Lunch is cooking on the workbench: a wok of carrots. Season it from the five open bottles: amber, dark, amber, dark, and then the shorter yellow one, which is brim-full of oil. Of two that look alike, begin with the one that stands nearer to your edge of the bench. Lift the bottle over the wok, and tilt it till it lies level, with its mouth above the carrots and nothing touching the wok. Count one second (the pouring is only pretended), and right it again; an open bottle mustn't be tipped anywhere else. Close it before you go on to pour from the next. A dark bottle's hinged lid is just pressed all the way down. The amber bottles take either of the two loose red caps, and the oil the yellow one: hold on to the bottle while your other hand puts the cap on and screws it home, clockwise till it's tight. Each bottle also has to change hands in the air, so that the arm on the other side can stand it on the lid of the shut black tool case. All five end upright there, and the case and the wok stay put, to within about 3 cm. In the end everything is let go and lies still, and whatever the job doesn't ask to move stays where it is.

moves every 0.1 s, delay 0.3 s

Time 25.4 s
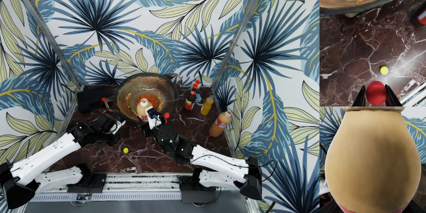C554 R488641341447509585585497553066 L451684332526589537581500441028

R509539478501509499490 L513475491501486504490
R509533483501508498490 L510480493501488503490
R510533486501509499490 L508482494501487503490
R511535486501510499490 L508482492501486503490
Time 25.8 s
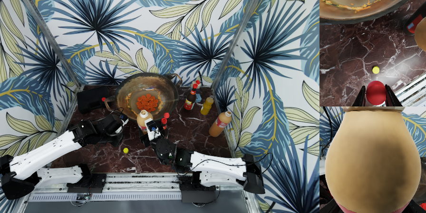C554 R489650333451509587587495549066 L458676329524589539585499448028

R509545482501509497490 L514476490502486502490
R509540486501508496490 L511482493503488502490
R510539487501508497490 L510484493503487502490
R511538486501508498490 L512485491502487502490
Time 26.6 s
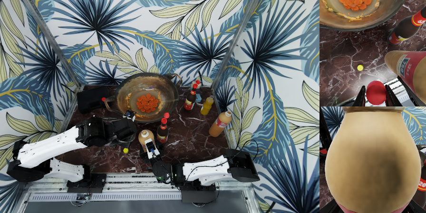C554 R490669321459508591590490542066 L472660321524587543592493463028

R510539492501504495490 L520494491503489500490
R510535493501503494490 L518496492503490501490
R510522496501504496490 L513500495503491502490
R510514498501503497490 L509502497503492502490
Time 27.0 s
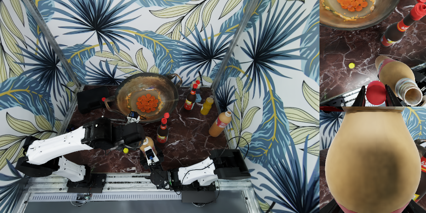C554 R491680317461509592591487540066 L480655317524587544595488470028

R510511500501503497490 L507504498504494503490
R510511500501503496490 L506504499504495504490
R510513500501502494490 L506504499504496504490
R510513500501502494490 L506504500504496504490
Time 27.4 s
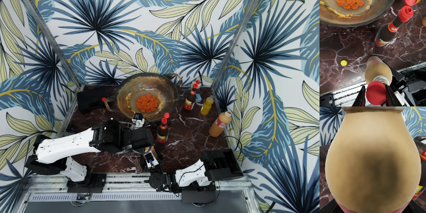C554 R491684316462509592591487539066 L486654314525586544596485477028

R508512500501501494490 L505505500504497504490
R505509500501501495490 L505504500504497504490
R502505500500501497490 L503504500505498504490
R501502500 L501504501505498504490
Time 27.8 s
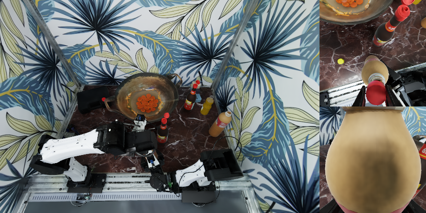C554 R492685316463509593592487537066 L489654312524586544597483480028

L499504503505499505490
L498505504505499505490
R499497500 L498504504505499505490
R499497500 L498505504505499505490
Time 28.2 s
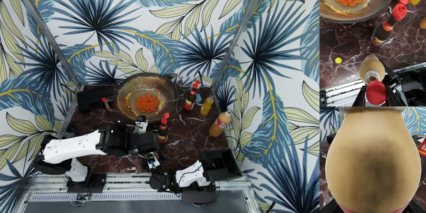C554 R494687316465510593592483537066 L491654311524586544597482481028

R499496500 L498504503504499505490
R499496500 L499503502503500503490
R499497500 L498501501
R498498500
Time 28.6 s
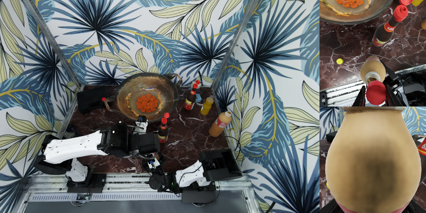C554 R494688316465510593591482537066 L491654312522586546597485481028

R498498500
R499499500
hold
hold
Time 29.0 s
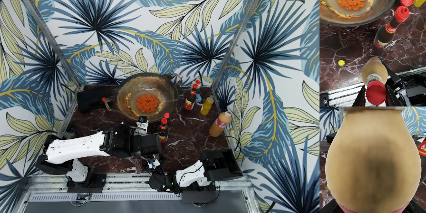C554 R494687316465510593592483536066 L491655313521585548597487481028

hold
hold
hold
hold
hold
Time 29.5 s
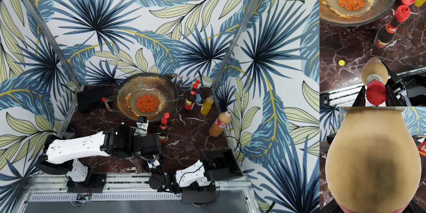C554 R493687316465510593592483536066 L491655313520585548597488481028

hold
hold
hold
hold
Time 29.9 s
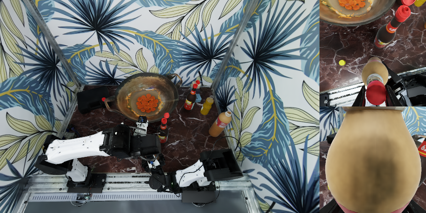C554 R493687316465510593592483536066 L490655313520585548597487481028

hold
L501504500
L502507501501499500490
L502510501
L504509501
L505508502
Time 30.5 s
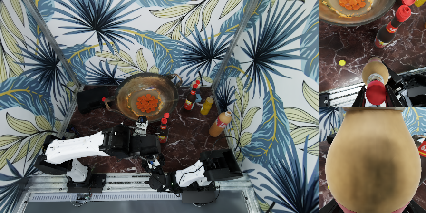C554 R493687316465510593592483536066 L490656312520585548597488481028

L506507502501499497490
L504508502
L503507503
R496500499500492500490 L506505502502508498490
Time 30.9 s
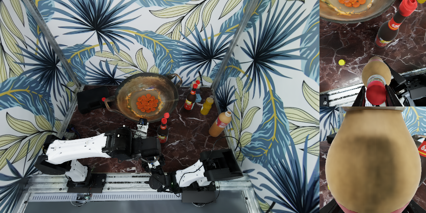C554 R493687316465510593592483536066 L490659312519586548598489481028

R493501498499484500490 L509505501503516498490
R492501497498479500490 L509505501504523499490
R490498496497477500490 L509501500504528499490
R490499494497476499490 L509501499503530501490
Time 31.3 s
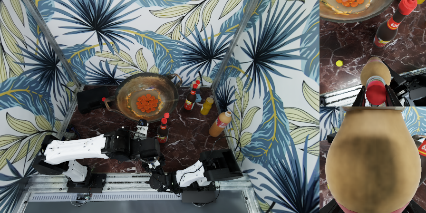C554 R494688316463510592590482539066 L491661312523585548597487478028

R490500493496476499490 L508501498503531502490
R490501492496475499490 L508503498504532502490
R490503491496475498490 L507504497504532503490
R489503490496474499490 L506504497504533503490
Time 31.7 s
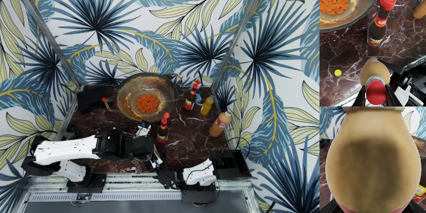C554 R493688316446513583582483555066 L491661312535582545588487455028

R490502489495474500490 L506503496503533503490
R490502488495474500490 L506503495503534502490
R490501486495473500490 L506502494503534502490
R491501486495473500490 L505503493503534502490
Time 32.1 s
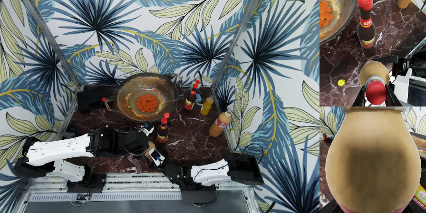C554 R493688316431517571569484571066 L491662312545581538573491432028

R492500485496473501490 L505502492503534502490
R492499484496473501490 L505502492503535501490
R493498483496473501490 L504502491503535501490
R494497484496473501490 L503501491503535500490
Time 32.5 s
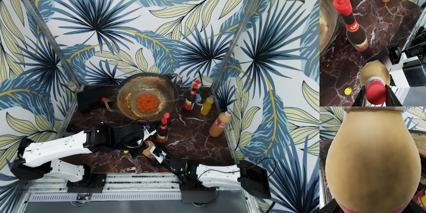C554 R492688315419520555554488584066 L492662313552581527552496414028

R495496484496474501490 L502500491503535500490
R495496484495474502490 L501499491503536500490
R495496484494473502490 L501499491503536501490
R495496482494472502490 L500499488503538502490
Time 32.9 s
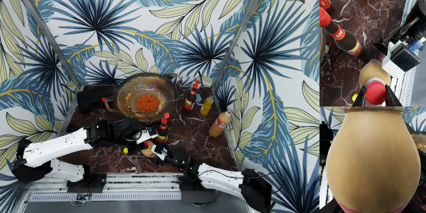C554 R492688315410521538537489592066 L492663313557581515526500403028

R495494480494471503490 L500499485502539502490
R496494478493471502490 L500499484501540501490
R498497479493471502490 L500499484500539501490
R499498480492472501490 L501499484500539500490
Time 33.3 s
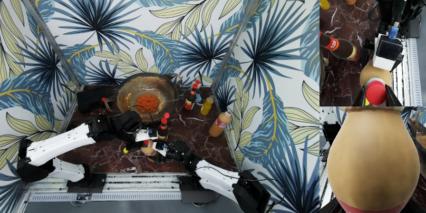C554 R492688316405523522521492597066 L492663314557582505500505400028

R500498480492472501490 L501499484500539500490
R500497482493473501490 L501499484499539499490
R500500500500500500490 L500500500500500500490
R500500500500500500490 L500500500500500500490
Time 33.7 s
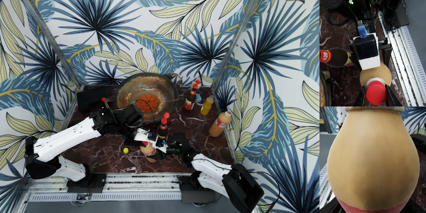C554 R491688316403524504503496600066 L491663314553584492472509404028

R501500496 L501500496
hold
L502500500
L502500500
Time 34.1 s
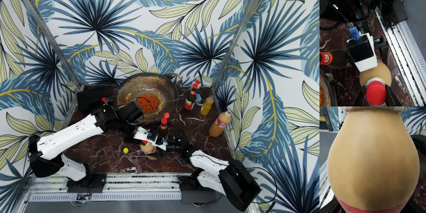C554 R491688318403525503501494600066 L491663316552585492467511406028

L502500499498501500514
L502500499498501500506
L501500498498501500505
R499500498 L503499500
R499500498 L502499499
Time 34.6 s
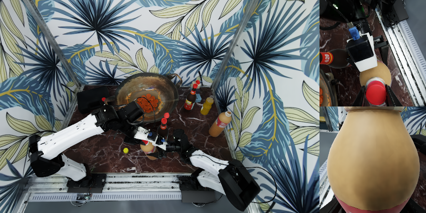C554 R491688318403525503501494600066 L490663316551586491467510406033

R499500498 L502499499
L502499499
L502500499
L502501500
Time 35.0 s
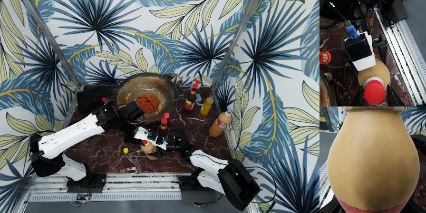C554 R491689318403524502501494600066 L490663316550586490466509406034

L502501500500500499466
L502501500500500499466
L501502499500500499473
L501502499500500499473
